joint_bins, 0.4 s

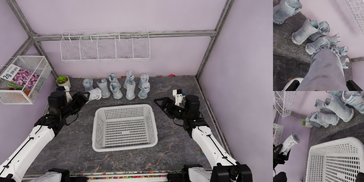R joints 1 65 38 1 -45 49, 326 -180 225, 62 72 -31, 10 -47 -88, 88. L joints -9 65 49 -10 10 -51, 370 219 249, 84 -31 -44, 15 -65 75, 58. Camera -116 -50 876, 64 -1 -77, -3 -100 -1

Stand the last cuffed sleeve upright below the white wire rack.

128 127 130 127 130 129 255 145 170 175 82 123 173 48
